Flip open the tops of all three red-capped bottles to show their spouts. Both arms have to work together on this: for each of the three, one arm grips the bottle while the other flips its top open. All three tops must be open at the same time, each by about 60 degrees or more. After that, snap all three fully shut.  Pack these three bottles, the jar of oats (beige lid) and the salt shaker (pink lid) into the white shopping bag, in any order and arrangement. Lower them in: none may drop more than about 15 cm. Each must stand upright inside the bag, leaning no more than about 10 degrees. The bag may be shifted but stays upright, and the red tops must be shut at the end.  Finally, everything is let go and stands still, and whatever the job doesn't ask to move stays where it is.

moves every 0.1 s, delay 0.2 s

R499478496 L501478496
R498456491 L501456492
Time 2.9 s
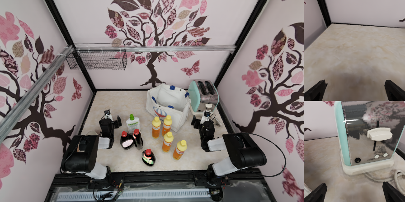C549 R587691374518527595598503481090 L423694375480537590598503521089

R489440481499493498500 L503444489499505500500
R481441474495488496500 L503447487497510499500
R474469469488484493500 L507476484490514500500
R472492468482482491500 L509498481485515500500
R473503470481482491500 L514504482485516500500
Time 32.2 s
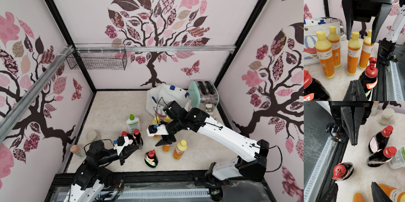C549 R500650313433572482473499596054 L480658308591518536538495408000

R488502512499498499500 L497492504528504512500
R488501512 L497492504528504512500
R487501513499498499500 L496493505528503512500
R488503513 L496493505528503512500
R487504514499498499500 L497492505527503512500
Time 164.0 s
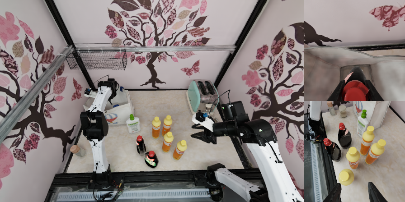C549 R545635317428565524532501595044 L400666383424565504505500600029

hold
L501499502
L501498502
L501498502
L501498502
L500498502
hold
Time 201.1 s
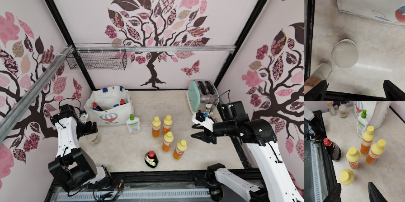C549 R545635317428565524532501595044 L402677335501598519597494525085

L492514504497494504500
L493512504498495504500
L494511504498496503500
L494511504497496503500
L495511504497497503500
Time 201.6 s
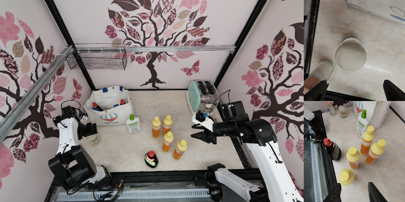C549 R545635317428565524532501595044 L400682334498599515594497533085

L496509504498498502500
L497506504
L497504505
L497503504
L497503504
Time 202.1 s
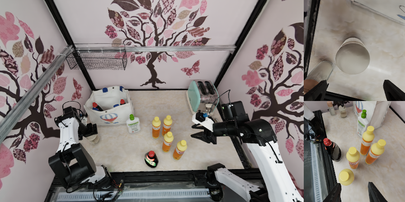C549 R545635317428565524532501595044 L399684334497599513593498536085

L498503504
L498502503
L499501503
hold
hold
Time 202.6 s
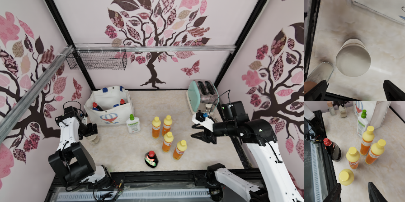C549 R545635317428565524532501595044 L399685335497599512593499536085

hold
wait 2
L498508504
L496515508
L495518509
L496519509
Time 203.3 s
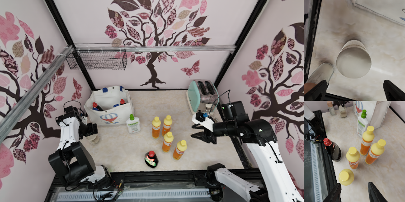C549 R545635317428565524532501595044 L398686336496599512593499536085

L497515508
L497513507
L498509505
L498508504
L499508503
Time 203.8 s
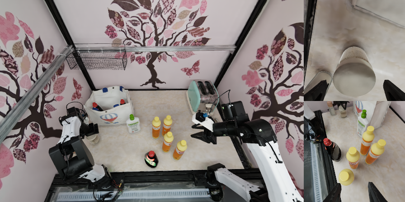C549 R545635317428565524532501595044 L397692339496599512593499536085

L499510502
L500511502
L499509502
L500506502
L500504500
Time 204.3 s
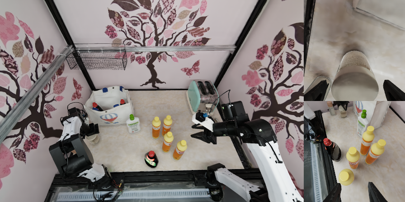C549 R545635317428565524532501595044 L396695340496599512593499536085

L501503499
L501503498
L501502498
L501502498
L501502498
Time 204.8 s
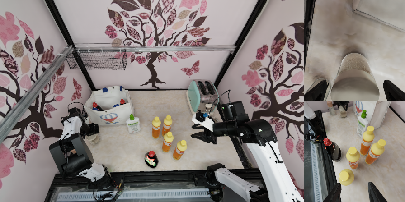C549 R545635317428565524532501595044 L396696341496599513593500536085

L501502499
hold
hold
hold
L500500500500500500460
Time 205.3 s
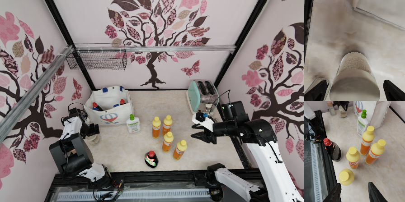C549 R545635317428565524532501595044 L396696340496599512593499536085

L500500500500500500460
L500500500500500500460
L500500500500500500460
L500500500500500500460
hold
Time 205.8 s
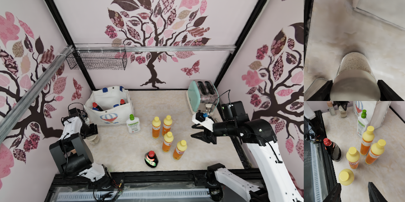C549 R545635317428565524532501595044 L396696341496599512593499536066

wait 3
L500491500
L500483500
L501466500501500501490
L500451501503500502490
L501437502506500503490
L504428499508500504490
L507425497510500504490
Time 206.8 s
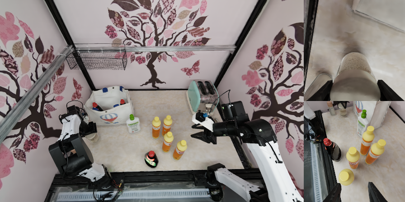C549 R545635317428565524532501595044 L396689341496599512593499536066

L510426495510500504490
L513428495509501504490
L514430496509501504490
L516430498510501504490
L516431498511500504490
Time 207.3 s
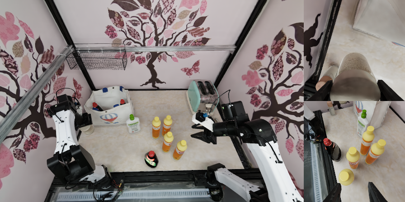C549 R545635317428565524532501595044 L397663343490597524594501535066

L519432501512500504490
L520434505512501504490
L523444516511501502490
L524453525510501501490
L523470531508501500490
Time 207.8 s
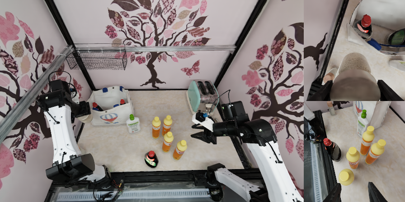C549 R545635317428565524532501595044 L404636347485590540595501532066

L519480532506500500490
L514486528505499500490
L507488519505498501490
L504492515504498501490
L503495512503498501490
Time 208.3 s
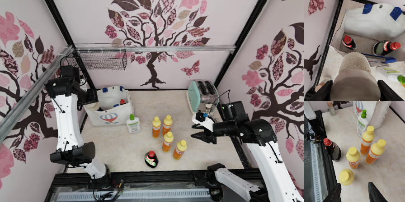C549 R545635317428565524532501595044 L413628360488588546596498528066

L503495515503499501490
L503497515503499500490
L502495513504499501490
L501493510504499501490
L501491510505500501490
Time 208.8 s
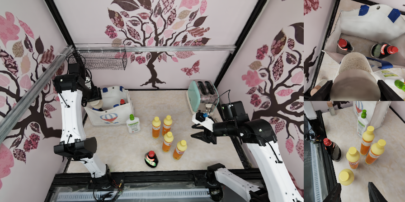C549 R545635317428565524532501595044 L416631365489589544596498528066

L500492511505500501490
L501493511505500501490
L501492510505500501490
L500490509506500502490
L498488507506499502490
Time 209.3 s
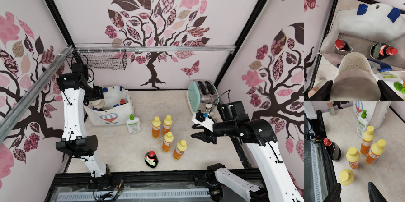C549 R545635317428565524532501595044 L417633367490590542596498528066

L498487506506499502490
L498487506506499502490
L498488505506499502490
L498491504505500501490
L498493503504500501490
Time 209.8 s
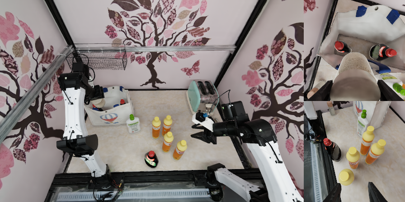C549 R545635317428565524532501595044 L417632369489589543596498528066

L499494501503500501490
L499495500
L499495499
L500496499
L500497498
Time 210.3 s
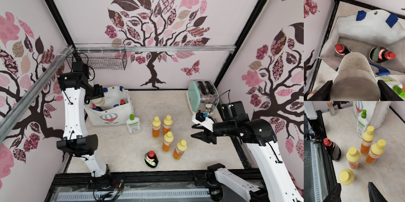C549 R545635317428565524532501595044 L417631370488588546596498529066

L500498498
L500499498
L500499498
L500499498
hold
hold
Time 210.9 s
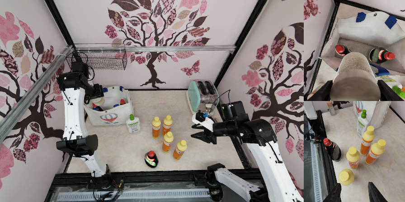C549 R545635317428565524532501595044 L417630370488588547596498529066

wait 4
L503514507496500499490
L506527515492501498490
L507534519491501497490
L509543523488501496490
L510549524486500496490
L511545522487500496490
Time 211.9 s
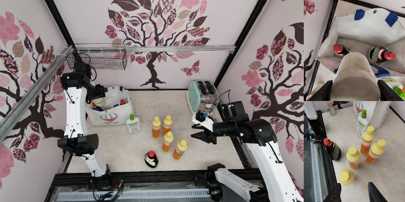C549 R545635317428565524532501595044 L418634372489590543596498527066

L511547519487500496490
L511548516486499496490
L510545514487499496490
L509547513486499496490
L508547511485499496490
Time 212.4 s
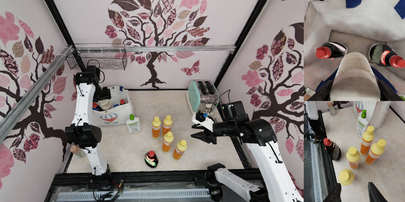C549 R545635317428565524532501595044 L421649379492595530596500527066

L506548506486499496490
L505546503487499496490
L505535499491500497490
L504531499494500497490
L504530500495500497490
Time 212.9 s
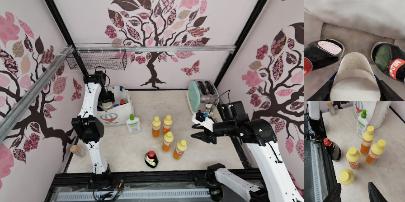C549 R545635317428565524532501595044 L422664382494598516596502527066

L504526499496500497490
L504517500
L504513499
L504507498
L504506496
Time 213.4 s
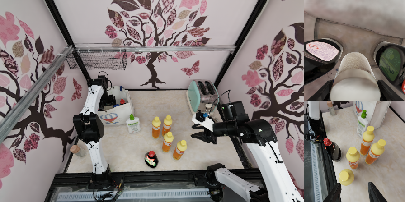C549 R545635317428565524532501595044 L422674383494599512596502527066

L504505496
L504507494
L504507494
L504504494
L504500495
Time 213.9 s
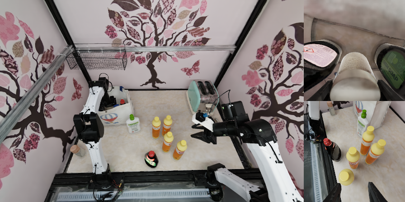C549 R545635317428565524532501595044 L422678384494599512596502527066

L504497495
L504497494
L504497493
L505497493
L504498493
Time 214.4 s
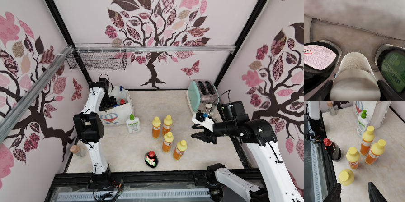C549 R545635317428565524532501595044 L422679384495599512596502527066

L503500494
L502502495
L501503496
L501502498
L501502499
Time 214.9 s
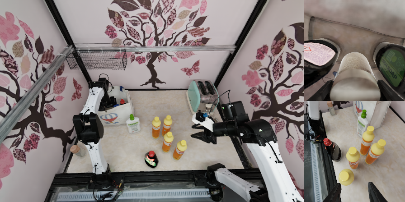C549 R545635317428565524532501595044 L423678383496599512596500527066

hold
hold
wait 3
L499501501500500501514
L499501501500500500514
L499501501500500500513
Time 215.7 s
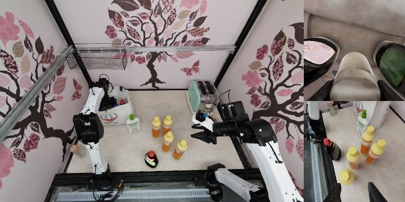C549 R545635317428565524532501595044 L423678382496599511596500528066

L500501501
hold
hold
L500489501
L500477501
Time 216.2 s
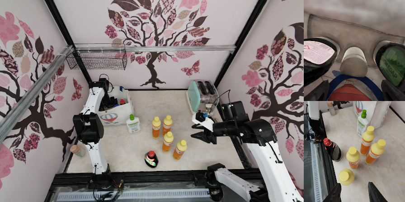C549 R545635317428565524532501595044 L423678382496599511596500527079

L496461502503500501500
L492457500504501501500
L487459489504502502500
L484460481505503502500
L478461470506503503500
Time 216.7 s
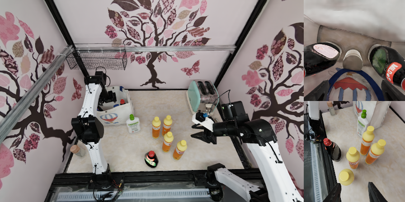C549 R545635317428565524532501595044 L423663384496598521596498527079

L475452464511504503500
L482462472509504503500
L490479485505503502500
L497498499501503501500
L498509504497503500500
